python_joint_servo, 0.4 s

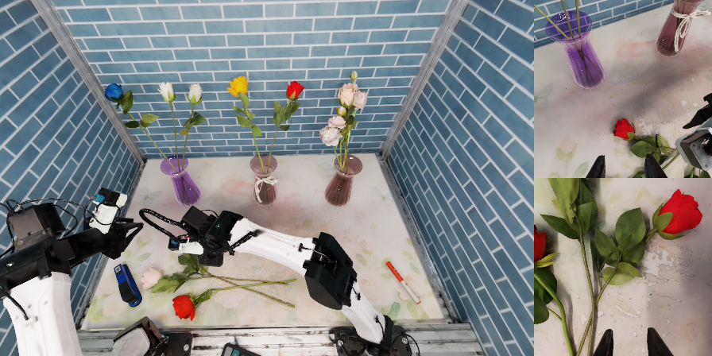R joints 63 127 114 -54 -4 -27, 230 168 122, 12 38 -92, 99 -2 12, 24. L joints 31 56 69 -68 42 43, 241 321 300, 71 -35 -62, -44 -90 0, 29. Camera -60 -25 846, 63 0 -78, -2 -100 -2
right.servo_j([1.103, 2.213, 1.988, -0.935, -0.063, -0.473])
right.gripper.move(0.024)
left.servo_j([0.549, 0.981, 1.204, -1.179, 0.732, 0.757])
left.gripper.move(0.029)

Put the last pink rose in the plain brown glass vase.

right.servo_j([1.142, 2.348, 2.139, -1.102, -0.108, -0.507])
right.gripper.move(0.023)
left.gripper.move(0.028)
